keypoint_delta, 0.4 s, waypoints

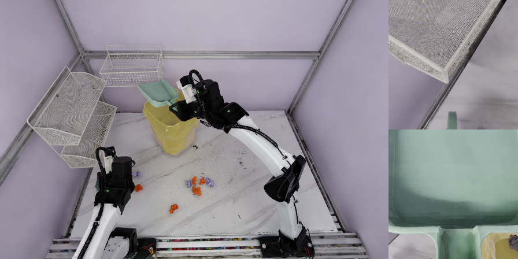R -67 529 542, -76 41 51, 64 33 69, 24. L -343 708 367, -68 46 57, 74 42 53, 8. Camera 893, 1 77 63, 100 -1 0

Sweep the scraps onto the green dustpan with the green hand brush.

R547490463506514493472495464 L500505500497493500508500508
